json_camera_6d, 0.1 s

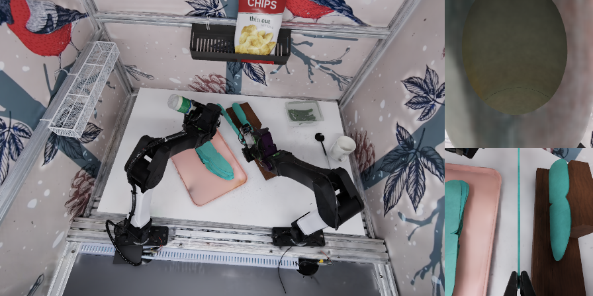R 105 -13 1007, -34 -25 91, 86 -48 18, 2. L -141 -176 1011, -49 -61 62, -51 78 36, 62. Camera 969, 2 -50 -87
{"right": {"position": [0.105, -0.013, 1.007], "rotation": [-0.390, -0.839, -0.379, 0.857, -0.481, 0.183], "gripper": 0.002}, "left": {"position": [-0.141, -0.176, 1.011], "rotation": [0.702, 0.145, 0.697, -0.515, 0.780, 0.356], "gripper": 0.062}}

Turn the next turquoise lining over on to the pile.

{"right": {"position": [0.103, 0.031, 1.003], "rotation": [-0.599, -0.747, -0.288, 0.799, -0.582, -0.151], "gripper": 0.001}, "left": {"position": [-0.211, -0.146, 0.993], "rotation": [0.696, 0.022, 0.718, -0.430, 0.814, 0.392], "gripper": 0.022}}
